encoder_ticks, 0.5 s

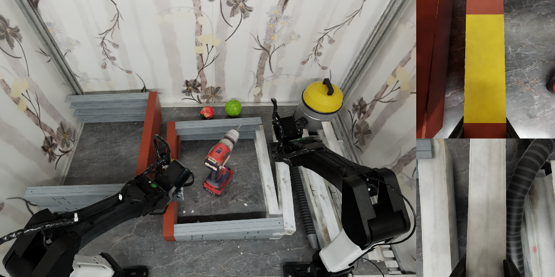R joints 13 97 62 -27 16 12, 397 -257 92, 49 -16 -86, -8 -99 14, 35. L joints -41 82 46 -32 -20 -41, 270 147 87, 50 2 -86, 4 -100 0, 33. Camera -81 20 876, 57 -1 -82, -2 -100 -1
2195,3150,2751,1743,2227,2183,35,1581,2977,2576,1685,1825,1585,33

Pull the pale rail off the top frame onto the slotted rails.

2178,3114,2774,1676,2216,2086,0,1575,2988,2580,1678,1830,1601,0
